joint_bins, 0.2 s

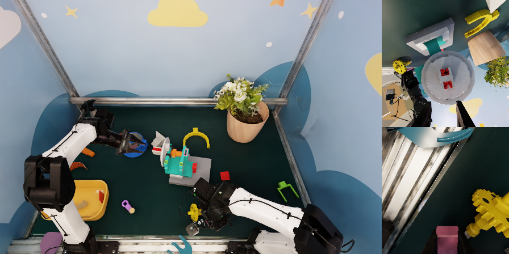R joints 53 70 40 -55 -7 -71, 99 -141 56, -6 13 -99, 83 56 2, 25. L joints -3 105 84 -61 59 -73, 354 143 182, 2 -85 -52, 90 -21 38, 32. Camera -117 -63 898, 63 0 -77, 0 -100 0

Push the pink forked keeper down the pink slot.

104 121 135 119 108 124 0 131 118 125 124 116 152 84
